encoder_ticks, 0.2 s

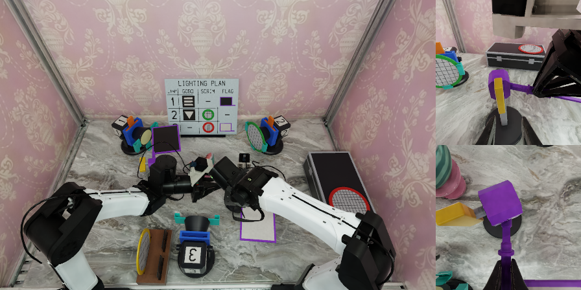R joints 47 84 68 -57 24 48, 263 -128 160, 48 -10 -87, -10 -99 6, 10. L joints -36 101 48 38 42 10, 302 -54 170, 19 -96 -20, -98 -19 1, 28. Camera -127 -39 879, 63 -1 -77, -1 -100 1
2579,2999,2823,1395,2324,2600,10,1644,3193,2592,2482,2525,2157,28

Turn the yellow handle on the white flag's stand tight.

2602,2982,2795,1401,2341,2635,0,1646,3194,2591,2494,2533,2152,28
